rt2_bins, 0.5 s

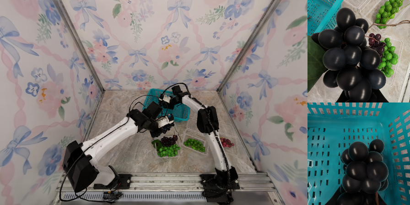R 549 -29 18, 25 54 -80, 95 -31 9, 32. L 241 32 180, 17 -46 -87, -94 -33 -1, 25. Camera -49 74 797, 63 0 -78, 0 -100 0

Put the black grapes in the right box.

0 128 128 128 128 128 128 186 128 128 128 128 128 128 213
